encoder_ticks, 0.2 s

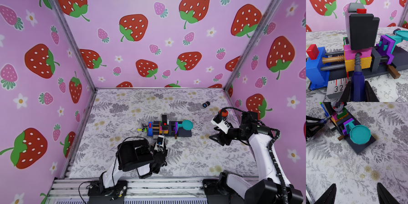R joints -18 61 52 -63 -39 -63, 231 -272 182, 42 52 -74, 77 -63 -1, 63. L joints -69 122 27 80 -54 -12, 254 9 58, 95 -26 -15, -26 -97 1, 20. Camera -123 66 883, 64 0 -77, -1 -100 0
1844,2747,2645,1326,1609,1333,63,1258,3430,2355,2958,1437,1914,20

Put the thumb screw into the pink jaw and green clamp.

1844,2747,2645,1326,1609,1333,63,1246,3383,2371,2848,1414,1865,0
